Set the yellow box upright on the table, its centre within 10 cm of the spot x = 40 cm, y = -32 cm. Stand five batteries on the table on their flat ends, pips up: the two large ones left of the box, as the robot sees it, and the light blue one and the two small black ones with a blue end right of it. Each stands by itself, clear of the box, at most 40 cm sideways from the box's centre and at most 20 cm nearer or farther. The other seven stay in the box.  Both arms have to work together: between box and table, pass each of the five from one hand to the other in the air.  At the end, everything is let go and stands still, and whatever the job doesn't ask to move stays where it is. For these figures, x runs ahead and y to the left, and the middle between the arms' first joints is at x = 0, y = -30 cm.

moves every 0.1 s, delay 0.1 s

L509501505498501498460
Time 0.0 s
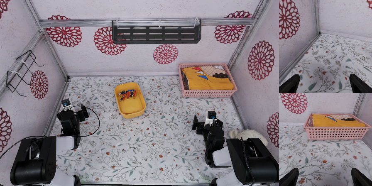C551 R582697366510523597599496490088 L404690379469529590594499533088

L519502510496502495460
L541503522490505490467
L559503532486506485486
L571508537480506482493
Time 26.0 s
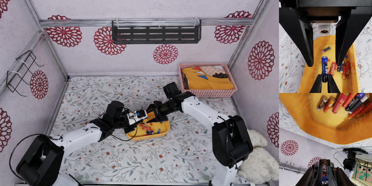C551 R503685357422563496529530409029 L498688357573555540527531409009

R500500500500500500483
R500500500499500500492
R500500500499500500492
R500500500500500500492
L500501500500500501520
L500501500500500501520
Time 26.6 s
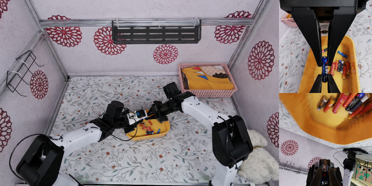C551 R503685357422563496529530409009 L498688357573555540527530409010

L500500500500500501516
hold
hold
hold
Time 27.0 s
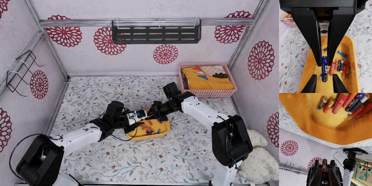C551 R503685357422563496529530409009 L498688357573556540527530408028

R501498500 L499497500
R501498500 L497494499
R507495501500501499492 L493491496499500502500
R514492501 L490487493497500504500
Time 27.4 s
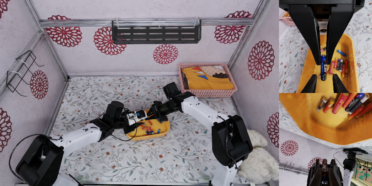C551 R503686357422563496529529409009 L497688356572557539526530408028

R532494506502502490492 L491499493491500513500
R548495512505503482492 L494513494484500521500
R566503520508503469492 L497534495477502533500
R577514522508503458492 L497557492470504542500
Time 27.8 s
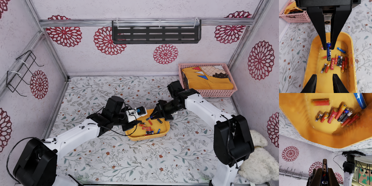C551 R512686360429571498528526407009 L496683357566566536524528407028

R586526521505500450492 L494570486468506547491
R591536519501497445492 L488571481469507547491
R585544514498495449492 L483561478475507539495
R577546511497493455492 L482551479481506531500
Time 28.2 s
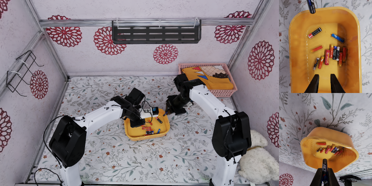C551 R534693369465594505535517408009 L501699359535592514510511401020

R556545505497494468492 L481536480487504520500
R537542504499495478492 L486524485491502513500
R522531502500496487492 L491514489495501507500
R513520503501497492492 L495512492496501505500
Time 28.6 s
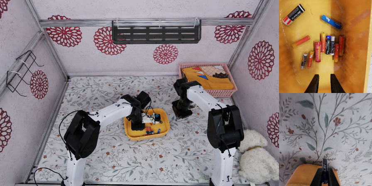C551 R549707369494600499542501409009 L497708356518598503505502400020

R508509505502498496492 L496511493496501504500
R506504503501498497492 L497511492496501504500
R506503501500498497492 L497511492496501504500
R506503499500498497492 L497511493496501504500
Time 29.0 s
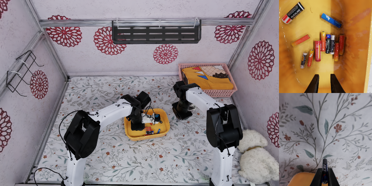C551 R550710370497600500543501410009 L497708356517598504505503400020

R506503499500499497492 L498510494496501503500
R506503499499499497492 L498508495497501502500
R505501499 L499502497
R504501499 L501499499
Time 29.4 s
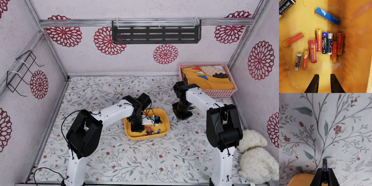C551 R551711370498600500543501410009 L496711355514599500504500400020

R503500499
R502500499
hold
hold
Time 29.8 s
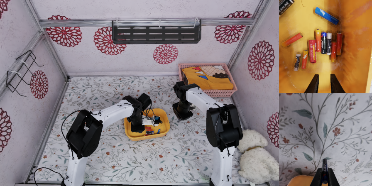C551 R551711370500600500544500410009 L496711354514599500504499400020

hold
hold
R499498501
R499499502
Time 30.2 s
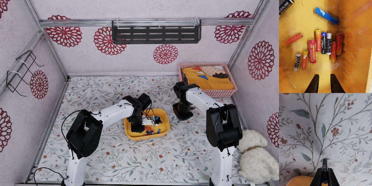C551 R552711370500600499544499410009 L496711354514599500504499400020

R499499502
R499498502
hold
hold
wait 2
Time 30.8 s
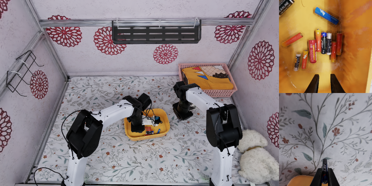C551 R551711370500600500544500410009 L496711354514599500504499400020

R499503499 L501495501500498500500
R499507499 L503492501500497499500
R499512499 L510488503499487498500
R499518499 L516488503498477497500
R499521497 L526491505496464494500
R499520496 L531497506494454493500
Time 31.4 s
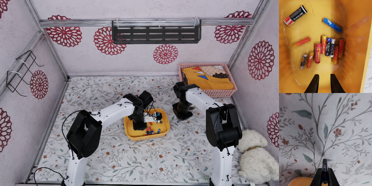C551 R551713370500600500544500410009 L500707356517598503515501401020

R499515498 L534504507491448491500
R499513498 L535507509490444490500
R499512497500501501536 L536508511489444489500
R499512497500501501536 L537506513489444488500
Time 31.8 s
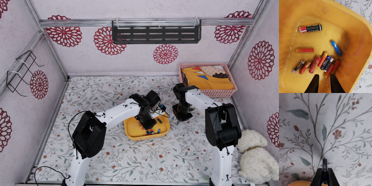C551 R551715370500600500544500410013 L510706357523597506556491418020

R499503497500500501526 L532511511491453489500
R499493498 L526516509493462491500
R499479498 L517518506495475494500
R499466498 L510518505497484497500
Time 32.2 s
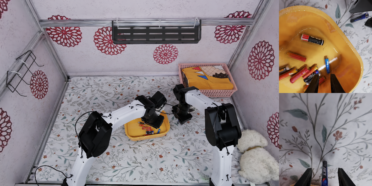C551 R552715370500600499544499410043 L520707359530595509583479448020

R498464499 L504515505498490499500
R499467497 L501512503499494500500
R500476494 L500511502500496500500
R500482494 L500511502500497501500
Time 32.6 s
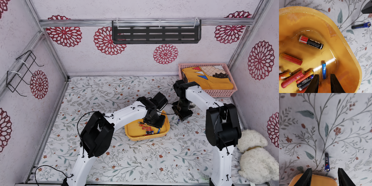C551 R551708371500600498544498410043 L522709360531594510586476456020

R500485496 L499511501500497501500
R499486498503500501500 L499511501499497501500
R499486499503500501500 L498510501
R499486500504500502500 L498508501
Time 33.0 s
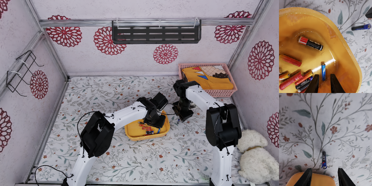C551 R551708370500600497544497410043 L522710360532594510587475457020

R499488500503500501500 L498505501
R499493499 L499502501
R499500498
R499503498
